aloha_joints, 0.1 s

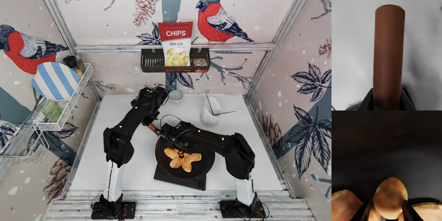R joints 52 115 92 -71 23 79, 279 -60 86, 24 -28 -93, -46 -88 14, 44. L joints -28 122 126 -91 -20 -81, 391 162 182, 19 29 -94, 80 -60 -2, 31. Camera -119 51 884, 64 0 -77, -1 -100 -1
[-0.492, 2.133, 2.208, -1.596, -0.356, -1.408, 0.35, 0.906, 2.008, 1.612, -1.237, 0.398, 1.375, 0.49]

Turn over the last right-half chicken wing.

[-0.492, 2.133, 2.208, -1.596, -0.356, -1.408, 0.27, 0.918, 2.024, 1.633, -1.272, 0.424, 1.400, 0.49]
